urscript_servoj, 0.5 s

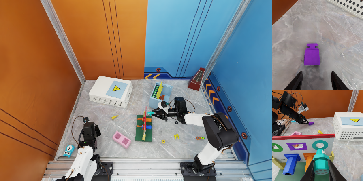R joints 16 99 42 25 -66 -28, 307 -56 141, 8 97 -21, 100 -8 -1, 26. L joints 8 48 9 -5 -12 -13, 232 375 45, 67 31 -68, 44 -90 3, 53. Camera -127 61 900, 64 0 -77, 0 -100 0
servoj([0.2761, 1.7299, 0.7368, 0.4305, -1.1566, -0.4945]) # right
rq_move(184) # right
servoj([0.1407, 0.8317, 0.1502, -0.0933, -0.2106, -0.2315]) # left
rq_move(111) # left

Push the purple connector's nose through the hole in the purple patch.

rq_move(255) # right
servoj([0.1394, 0.8509, 0.1381, -0.0801, -0.2592, -0.2402]) # left
rq_move(108) # left
